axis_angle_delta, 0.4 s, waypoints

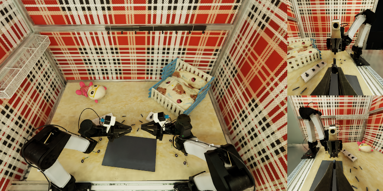R 233 -57 223, 6 100 2, 100 -6 -2, 4. L 234 23 200, 1 -99 10, -100 -1 0, 13. Camera -118 -56 885, 64 0 -77, 0 -100 0

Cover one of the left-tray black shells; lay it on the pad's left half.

right position: 0.0 2.3 -0.4; rotation: 0.67 -0.65 -0.36 1.2; gripper: 0.0
left gripper: 0.9
